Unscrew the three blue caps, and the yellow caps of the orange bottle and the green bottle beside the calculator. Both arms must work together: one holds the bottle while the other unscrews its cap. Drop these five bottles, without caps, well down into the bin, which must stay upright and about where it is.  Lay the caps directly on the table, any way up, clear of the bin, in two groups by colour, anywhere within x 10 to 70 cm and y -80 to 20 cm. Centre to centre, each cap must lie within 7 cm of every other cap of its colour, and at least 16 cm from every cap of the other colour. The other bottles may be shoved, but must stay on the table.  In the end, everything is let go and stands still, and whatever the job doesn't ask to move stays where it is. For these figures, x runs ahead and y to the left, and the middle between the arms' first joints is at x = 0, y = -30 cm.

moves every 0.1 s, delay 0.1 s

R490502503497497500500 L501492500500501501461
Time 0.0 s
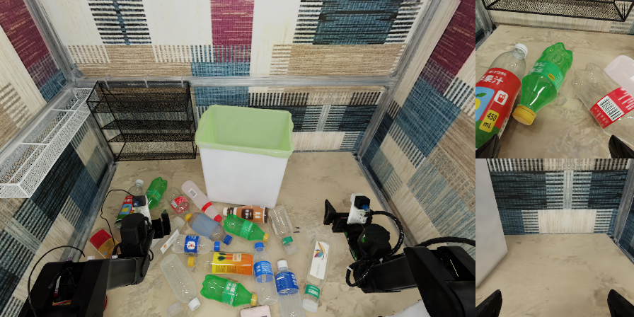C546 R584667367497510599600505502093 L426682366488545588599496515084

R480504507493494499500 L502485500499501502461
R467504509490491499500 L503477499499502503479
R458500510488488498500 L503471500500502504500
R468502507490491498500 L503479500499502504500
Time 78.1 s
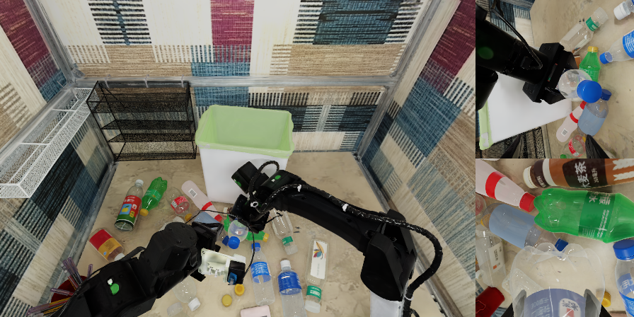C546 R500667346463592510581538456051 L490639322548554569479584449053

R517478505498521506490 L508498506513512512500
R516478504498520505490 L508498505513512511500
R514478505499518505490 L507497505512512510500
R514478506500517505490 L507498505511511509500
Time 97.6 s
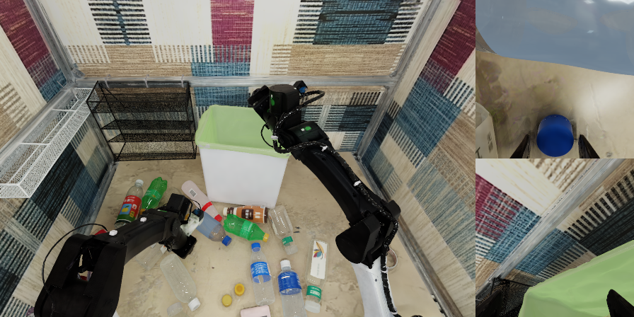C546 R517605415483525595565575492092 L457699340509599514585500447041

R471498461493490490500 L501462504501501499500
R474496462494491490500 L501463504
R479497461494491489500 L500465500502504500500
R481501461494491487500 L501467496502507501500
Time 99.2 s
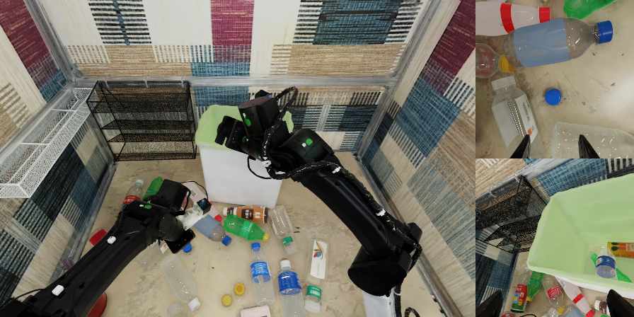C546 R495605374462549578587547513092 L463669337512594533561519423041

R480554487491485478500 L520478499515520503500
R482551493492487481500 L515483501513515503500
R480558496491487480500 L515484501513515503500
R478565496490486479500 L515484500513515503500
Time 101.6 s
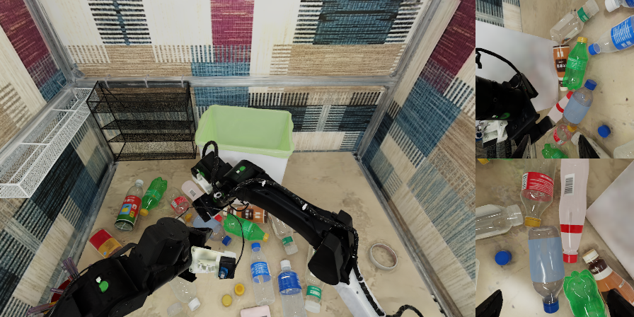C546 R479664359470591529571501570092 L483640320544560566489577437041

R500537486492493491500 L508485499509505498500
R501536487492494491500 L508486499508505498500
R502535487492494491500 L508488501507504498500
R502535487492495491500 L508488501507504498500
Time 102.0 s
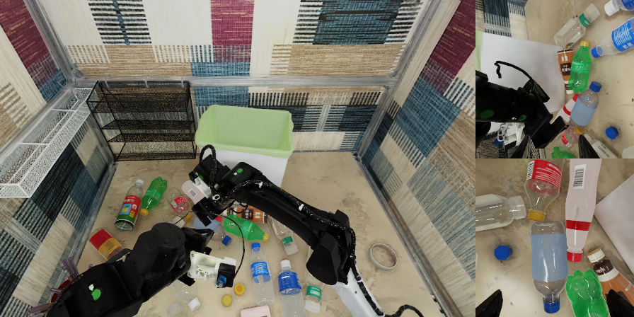C546 R479667358471592526568501573092 L484637318547557567485581442041

R502534487492494491500 L509487500507504498500
R502531488493495492500 L508488500506504498500
R502528489494496492500 L507489502505502497500
R502525490494497493500 L506491504504501497500
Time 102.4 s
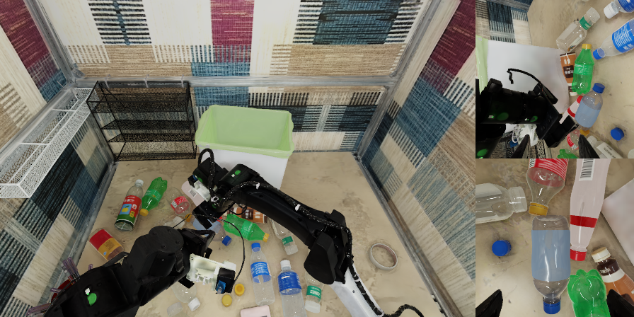C546 R479669357472593524566501575092 L484636317549554568483582446041

R502524490494498493500 L507492504504501497500
R503524491494498493500 L507492504503501497500
R502523491495498494500 L507492504503501497500
R502519492496498495500 L506494503502501497500
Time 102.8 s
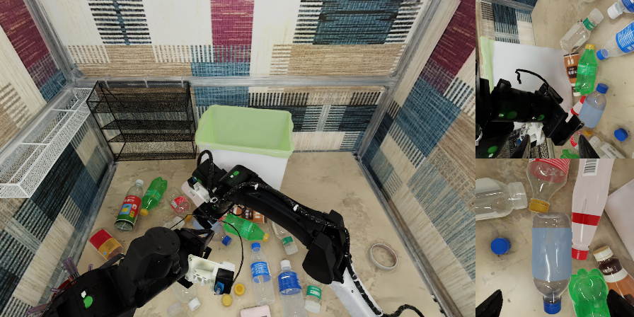C546 R479673356475594521566500576092 L485634317550552569484584448041

R502511494497499497500 L505495502
R502506497 L503497501
R502504499
R501503500
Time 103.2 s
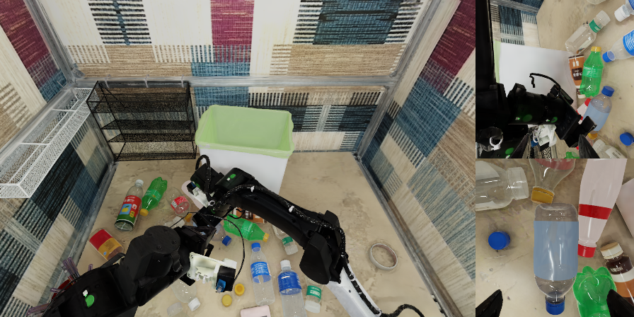C546 R479675354477596519565501576092 L486633318551550570486585449041

hold
hold
hold
R494513505501500500484
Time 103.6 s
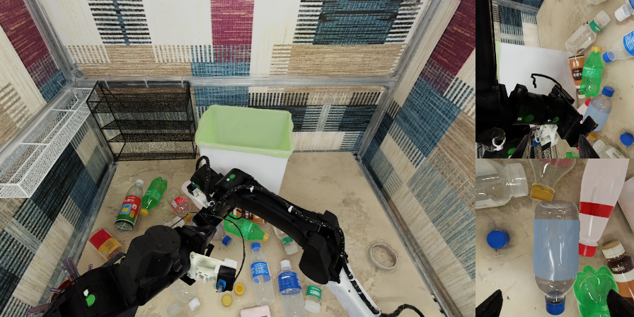C546 R479675354477596518565501576089 L486633318551550570486585449041

R488526508501501500484
R487528509501501500492
R486531509
R484524509503501502500
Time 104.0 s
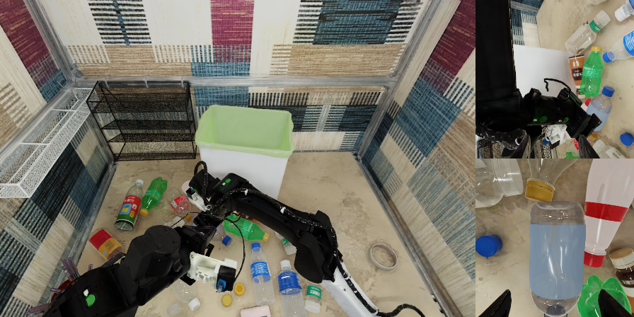C546 R477686355480597516565500576077 L486633318551550570486585449041

R483517510504501504500
R484516509504501504500
R486516507503501503500
R490511506502501502500
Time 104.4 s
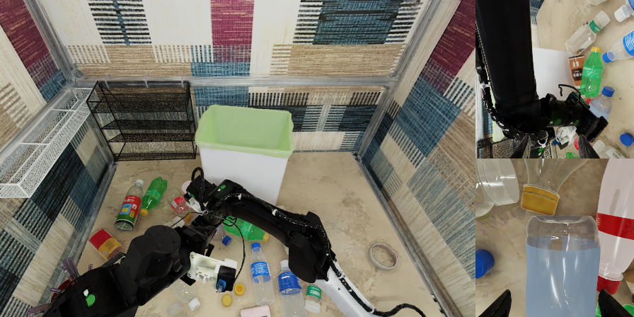C546 R474691357478596518564500577077 L486633318551550570486585449041

R492510504
R492507504
R491504505503502502500
R491504505503502502500
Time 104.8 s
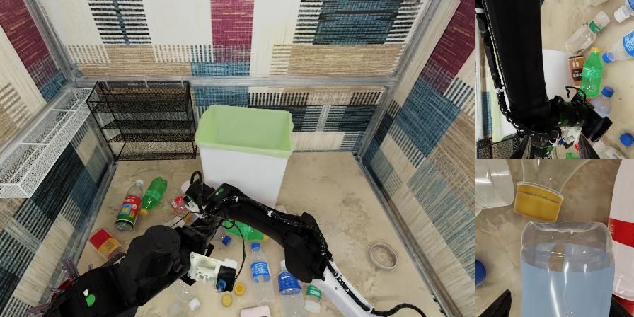C546 R473695357479596517564500577077 L486633318551550570486585449041

R491504505503501502500
R491504505502501502500
R492503506502501502500
R493500505502502502500
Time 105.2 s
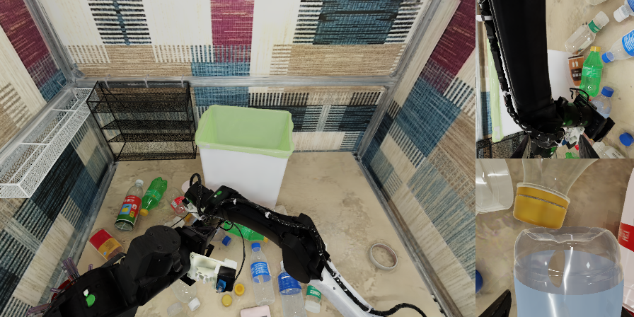C546 R472698357479596517564501577077 L486633318551551569485585449041

R495498504502502502500
R495495504503502502500
R495495504503501502500
R495495504502501502500
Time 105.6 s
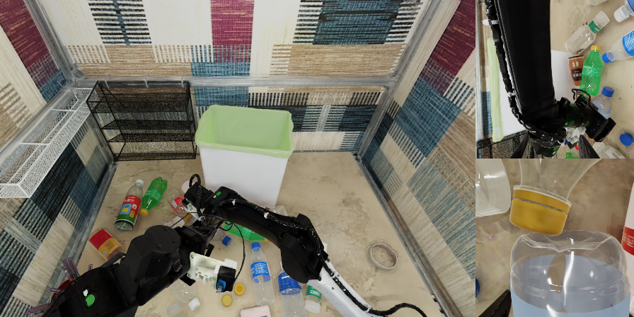C546 R472699357478596517564501577077 L486633318551550569486585449041

R496496503502501502500
R496496503
R497496503
R498497502
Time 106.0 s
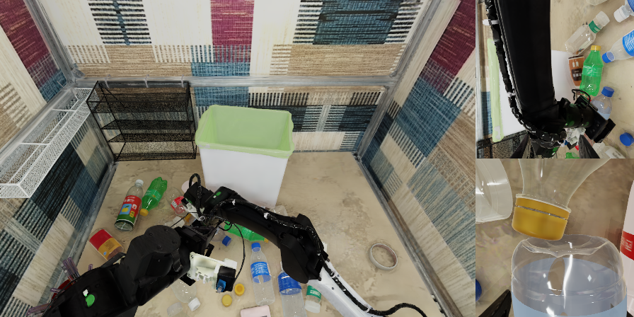C546 R471698358477596518565501576077 L486633318551550569486585449041

R499497501
R500497501
R500497501
R500498501
R500498501
R500498501
R500498501
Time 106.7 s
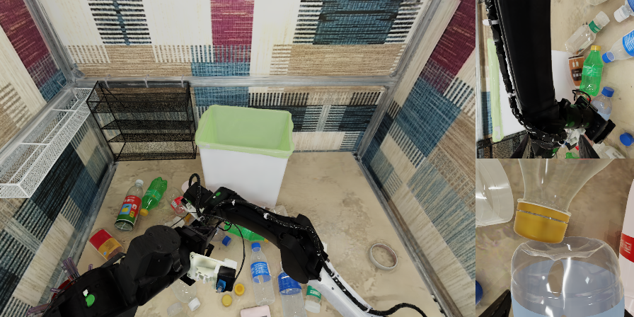C546 R471698358477596519565500576077 L486633318551550569486585449041

R500498501
R500498500
R500498501
R500498501
R500498501
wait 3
R501500499500500499460 L500500500500500500513
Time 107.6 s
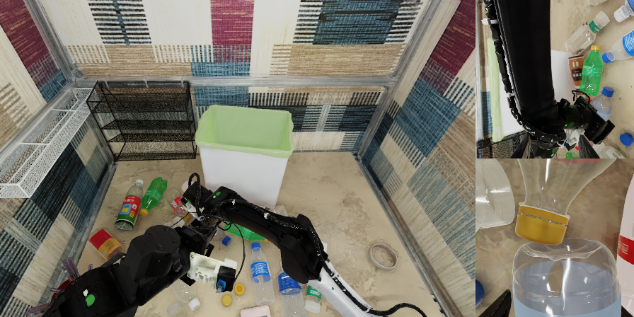C546 R470698358477595519565501576077 L486633318551550569486585449041

R501500499500500499460 L500500500500500500513
R501500499500500499460 L500500500500499500507
R501501499500500500460
R501501499500500500460
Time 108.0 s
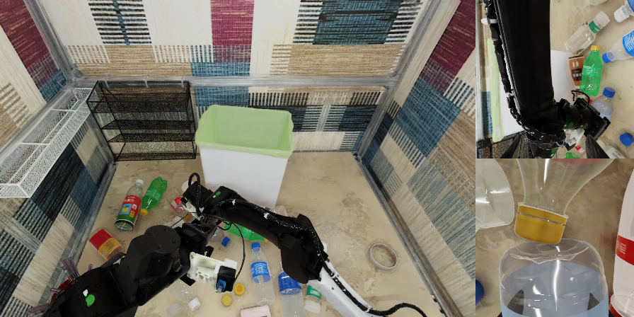C546 R470697358477595519565500576055 L486633318552550569486585449053

R500501499500500500460
R503490494
R506479489
R509466483
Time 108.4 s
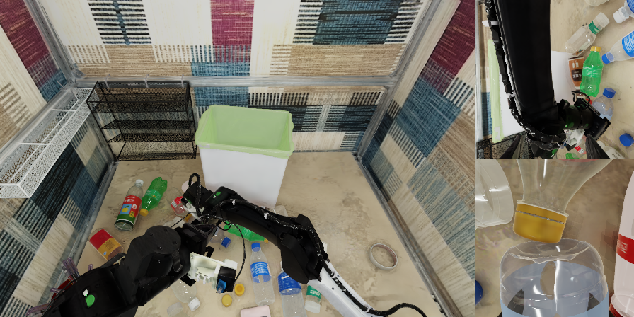C546 R471698357478596519565500576055 L486633318552550569486585449053

R510453480500502501490
R509451483500502502490
R512451483499506504490
R518457482497510504490
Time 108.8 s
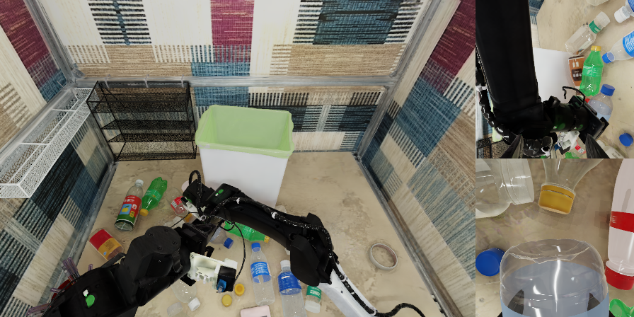C546 R473685352476595520566501575055 L486633318551550570486585449053

R521467483494516504490
R519471486493520506490
R518476488492523508490 L501501501501501501500
R519481489490525509490 L501502502502502502500
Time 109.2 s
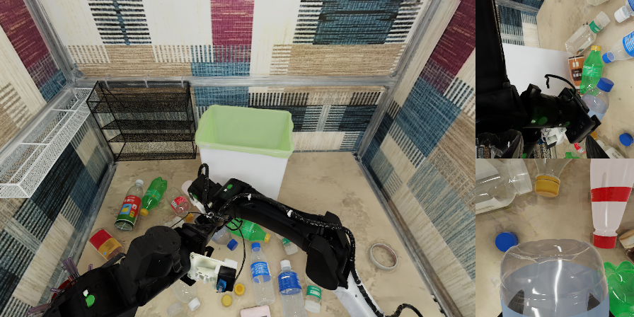C546 R479677348477596518577506564055 L486633318551550570486585449053

R518481491490526510490 L503502503503503504500
R515479493491527512490 L503503504504504505500
R515479493491527513490 L505504506505504506500
R515480494491527513490 L506504507506505507500
